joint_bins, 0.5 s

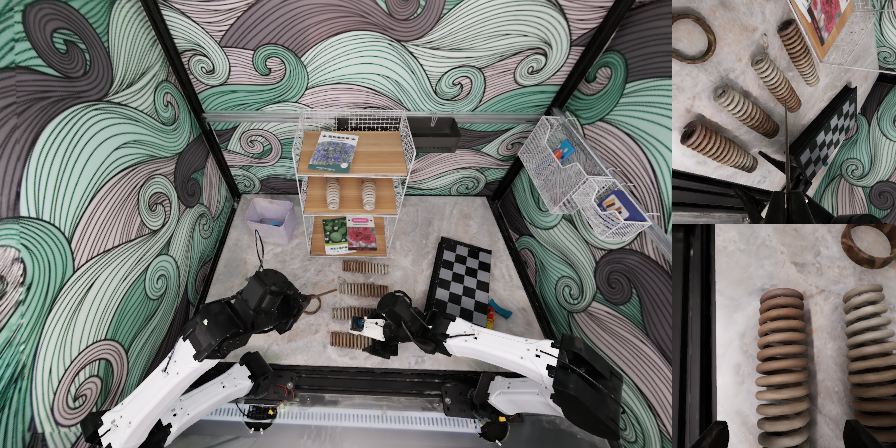R joints 60 80 41 -18 -15 -24, 130 8 85, 6 60 -80, 100 -4 5, 65. L joints -40 41 57 -62 0 -91, 158 170 250, 54 -45 -71, 55 -45 70, 3. Camera -101 60 897, 61 7 -79, 8 -100 -2

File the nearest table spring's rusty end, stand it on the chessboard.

134 156 121 164 130 132 183 128 128 128 129 128 128 0
